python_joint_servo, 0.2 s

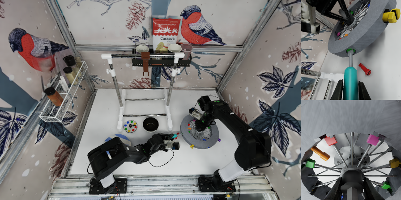R joints 12 95 79 -73 1 -24, 295 -247 131, 2 0 -100, 58 -81 1, 32. L joints -57 98 32 47 -1 48, 246 -63 109, 54 -78 -33, -69 -18 -70, 21. Camera -93 87 894, 63 -2 -77, -1 -100 1
right.servo_j([0.206, 1.663, 1.377, -1.267, 0.012, -0.424])
right.gripper.move(0.032)
left.servo_j([-1.001, 1.705, 0.563, 0.818, -0.024, 0.832])
left.gripper.move(0.021)

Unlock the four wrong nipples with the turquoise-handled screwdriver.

right.servo_j([0.209, 1.663, 1.376, -1.268, 0.006, -0.419])
right.gripper.move(0.000)
left.servo_j([-0.996, 1.704, 0.559, 0.818, -0.014, 0.832])
left.gripper.move(0.000)
